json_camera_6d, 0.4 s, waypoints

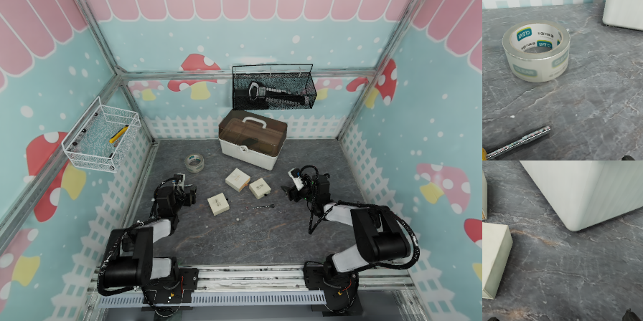R 226 108 943, -50 -29 82, 79 -53 30, 71. L -250 127 924, 16 -43 89, 99 11 -12, 72. Camera 887, 1 -62 -78
{"right": {"position": [0.226, 0.108, 0.943], "rotation": [-0.343, -0.798, -0.495, 0.794, -0.528, 0.301], "gripper": 0.071}, "left": {"position": [-0.250, 0.127, 0.924], "rotation": [0.047, -0.896, -0.443, 0.986, 0.112, -0.123], "gripper": 0.072}}

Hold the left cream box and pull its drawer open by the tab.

{"right": {"position": [0.156, 0.124, 0.941], "rotation": [-0.483, -0.701, -0.525, 0.497, -0.713, 0.495], "gripper": 0.063}, "left": {"position": [-0.231, 0.141, 0.913], "rotation": [0.138, -0.894, -0.427, 0.941, 0.253, -0.226], "gripper": 0.061}}
